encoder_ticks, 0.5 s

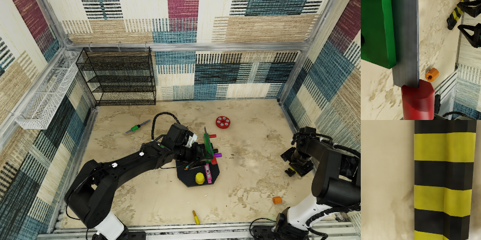R joints -24 91 51 -35 8 36, 273 -453 36, 16 -22 -96, -88 -48 -3, 70. L joints -40 90 59 -12 38 -60, 249 -41 165, 4 -84 -54, 4 -54 84, 44. Camera -147 70 872, 65 -2 -76, -4 -100 -1
1780,3084,2625,1645,2133,2459,70,1590,3070,2715,1913,2479,1366,44

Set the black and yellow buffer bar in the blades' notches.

1771,3122,2602,1692,2142,2444,71,1590,3070,2715,1913,2479,1366,45
